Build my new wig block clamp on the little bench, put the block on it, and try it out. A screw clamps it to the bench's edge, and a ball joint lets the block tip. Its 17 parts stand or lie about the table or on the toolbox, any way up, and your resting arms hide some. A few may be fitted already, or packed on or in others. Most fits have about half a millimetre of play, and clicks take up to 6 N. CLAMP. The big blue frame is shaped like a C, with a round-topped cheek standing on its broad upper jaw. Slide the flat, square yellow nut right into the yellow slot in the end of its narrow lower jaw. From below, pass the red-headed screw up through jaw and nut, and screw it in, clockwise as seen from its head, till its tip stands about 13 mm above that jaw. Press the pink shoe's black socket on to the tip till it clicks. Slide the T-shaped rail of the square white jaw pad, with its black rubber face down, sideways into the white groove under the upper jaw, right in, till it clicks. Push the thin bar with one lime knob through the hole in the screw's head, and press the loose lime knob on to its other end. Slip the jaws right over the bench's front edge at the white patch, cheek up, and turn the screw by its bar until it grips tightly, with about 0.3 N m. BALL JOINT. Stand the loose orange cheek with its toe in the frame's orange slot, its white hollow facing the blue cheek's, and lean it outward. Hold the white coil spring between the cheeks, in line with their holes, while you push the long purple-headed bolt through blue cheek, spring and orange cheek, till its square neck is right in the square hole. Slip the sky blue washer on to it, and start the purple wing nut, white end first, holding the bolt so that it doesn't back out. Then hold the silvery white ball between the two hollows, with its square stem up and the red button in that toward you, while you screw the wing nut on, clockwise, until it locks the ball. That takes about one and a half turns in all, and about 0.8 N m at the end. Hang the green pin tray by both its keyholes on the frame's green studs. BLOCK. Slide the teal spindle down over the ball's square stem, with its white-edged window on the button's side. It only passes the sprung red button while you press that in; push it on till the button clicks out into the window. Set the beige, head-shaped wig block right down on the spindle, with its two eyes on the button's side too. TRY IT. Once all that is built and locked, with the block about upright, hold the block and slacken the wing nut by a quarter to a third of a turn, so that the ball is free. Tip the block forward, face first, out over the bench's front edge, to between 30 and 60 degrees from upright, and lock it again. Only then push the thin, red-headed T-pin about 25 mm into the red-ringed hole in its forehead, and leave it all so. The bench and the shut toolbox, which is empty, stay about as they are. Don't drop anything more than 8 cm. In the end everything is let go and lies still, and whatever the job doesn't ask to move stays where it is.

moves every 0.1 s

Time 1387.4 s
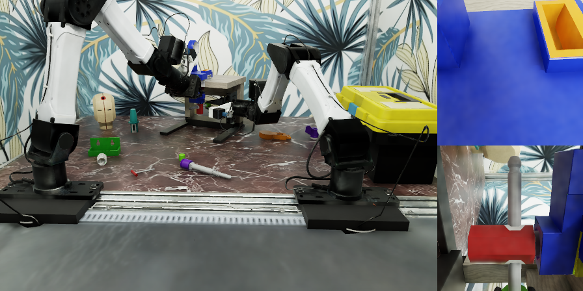C519 R488566548407499537501400500018 L481554535536546581591502458045

R501501503 L497506497497499500500
R500501503 L498506497497499500500
R500501503 L492503487496499501500
R500501503 L487500477495499502500
R500501503 L483498464493500503500
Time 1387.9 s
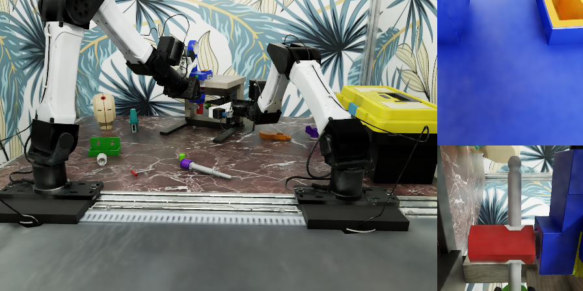C519 R488566548407499537501400500018 L480556533536548580591502458045

R500501503 L482493456492500503500
R500501503 L487493465494500502500
R500501503 L493501465490501504500
R500501503 L498512464486502507500
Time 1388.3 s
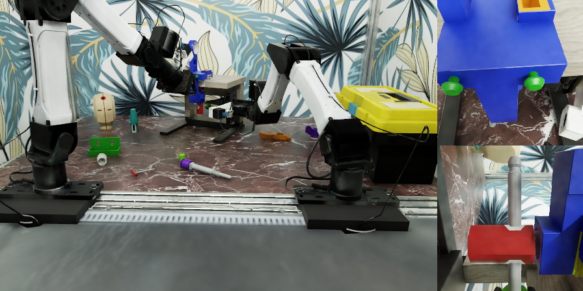C519 R488566548407499537501400500018 L477551523537551578590502456045

R501501503 L498521455481504510500
R500501503 L497521451479504512500
R501501503 L494513464484502509500
R500501503 L493509464484502509494
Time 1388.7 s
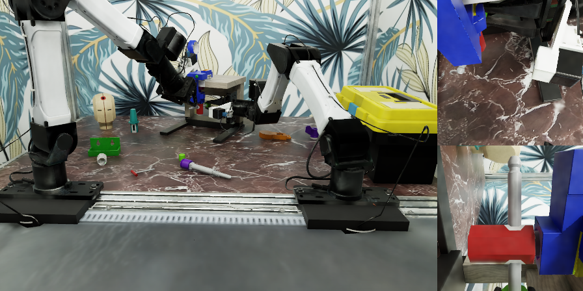C519 R488566548407499537501400500018 L478558510534568565587503451045

R500501503 L491508460483502509494
R500501503 L493504466486502507500
R500501503 L491503461486502509500
R500501503 L487503458484502510500
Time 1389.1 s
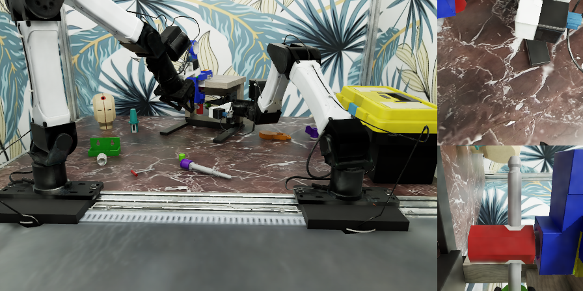C519 R488566548407499537501400500018 L477561500529580552585503447040

R501501503 L488502462486502509500
R501501503 L484501459485502510500
R500501503 L481501456484502511500
R501501503 L483500459486501510500
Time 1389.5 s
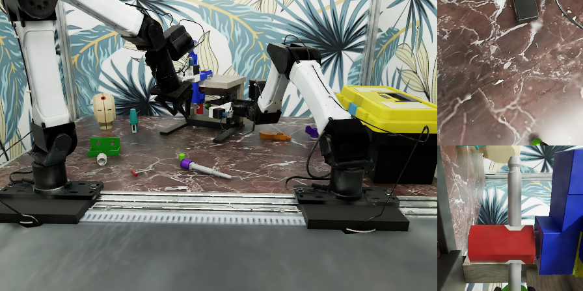C519 R488566548407499537501400500018 L474562489523589540583504444040

R501501503 L488503469484502512500
R501501503 L493508478482502514500
R500501503 L497513485480502516500
R500501503 L497523484477503519500
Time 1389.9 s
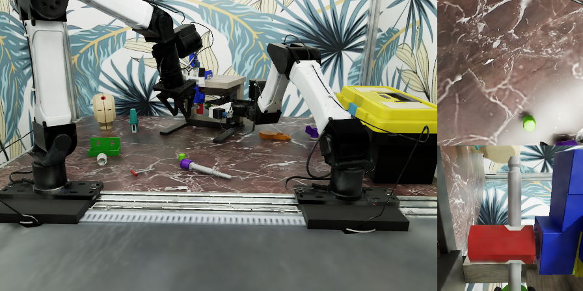C519 R488566548407499537501400500018 L476563486514595527581505441040

R501501503 L494525481475503520500
R500501503 L494523480475504520500
R500501503 L491518477476504519500
R501501503 L487516474476504519500
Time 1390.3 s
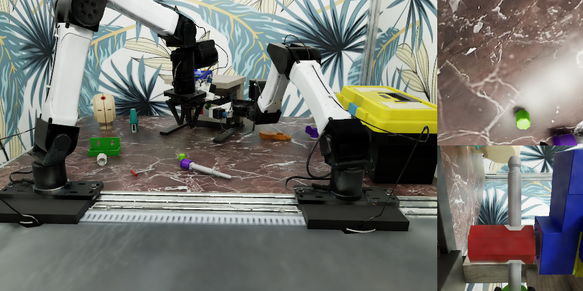C519 R488566548407499537501400500018 L478569485502599511579505438040

R501501503 L486514475478503517500
R500501503 L487512479481503515500
R500501503 L489509481484502513500
R501501503 L490508483486502511500
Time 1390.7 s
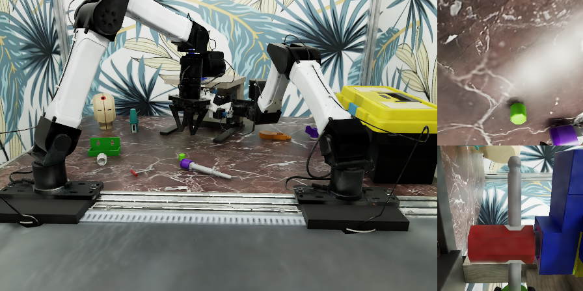C519 R488566548407499537501400500018 L478573483490599495576504436040

R500501503 L490507484487502510500
R500501503 L491508485487502510500
R500501503 L491507485488502510500
R501501503 L490505485490501509500
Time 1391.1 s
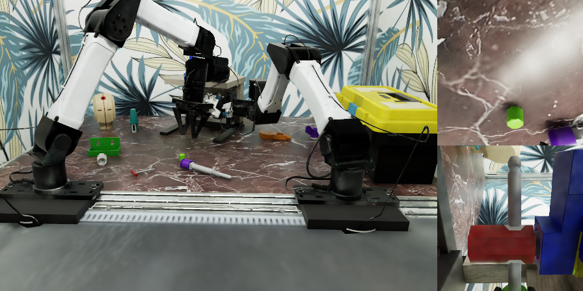C519 R488566548407499537501400500018 L479576483486598489575503434040

R501501503 L488502485491501508500
R500501503 L488499485492501507500
R500501503 L489499487493501506500
R500501503 L489501487493501506500
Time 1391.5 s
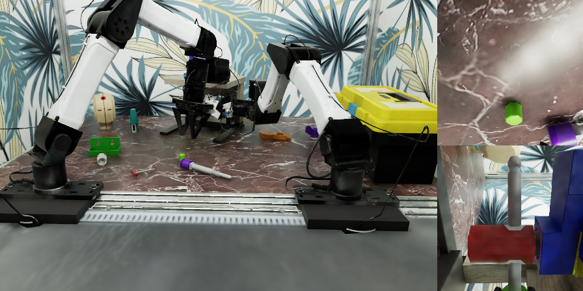C519 R488566548407499537501400500018 L479576481484598487575503434040

R501501503 L490501488494501506500
R501501503 L492501491496500504500
R500501503 L495499494498500502500
R500501503 L497499498
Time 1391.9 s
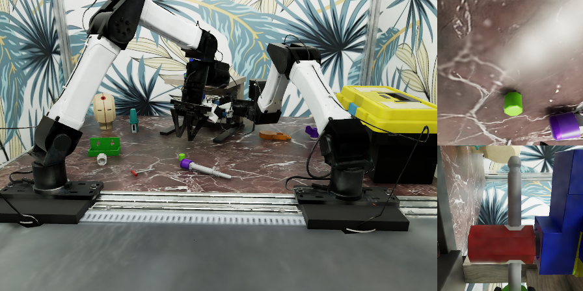C519 R488566548407499537501400500018 L477576479480597483575503433040

R500501503 L498499499
R500501503
R500501503
R501501503
R500501503 L501512500501499498500
R501501503 L502521500502499496500
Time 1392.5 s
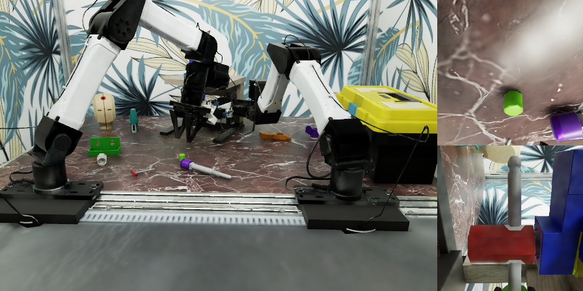C519 R488566548407499537501400500018 L475578478479596481575503433040

R501501503 L505526502503499495500
R501501503 L510522506505499493500
R501501503 L512513510505499492500
R500501503 L508510507504499494500
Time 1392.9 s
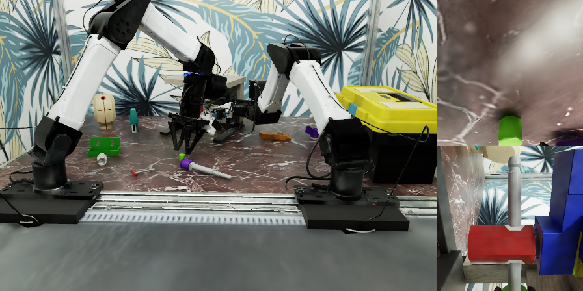C519 R488566548407499537501400500018 L475585477481597482575502434040

R500501503 L505508504503499496500
R501501503 L502507501
R500501503 L501506501502499499500
R500501503 L501505502
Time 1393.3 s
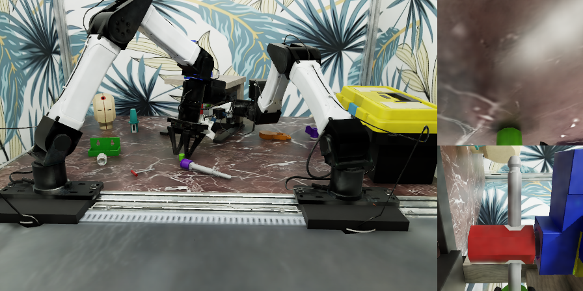C519 R488566548407499537501400500018 L475588476481596481575502434040

R500501503 L502502503
R500501503 L501504502501499499500
R501501503 L501504502
R501501503 L501503502
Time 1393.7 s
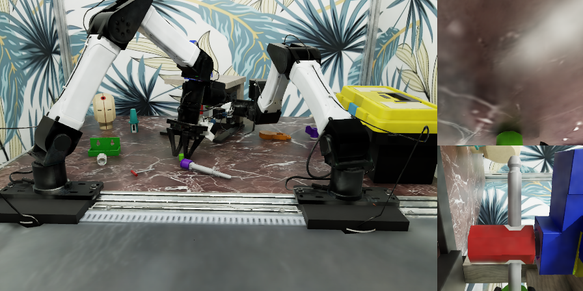C519 R488566548407499537501400500018 L474589475481596481575502434040

R500501503 L501503502
R500501503 L502501503
R501501503 L503500504
R501501503 L503500504
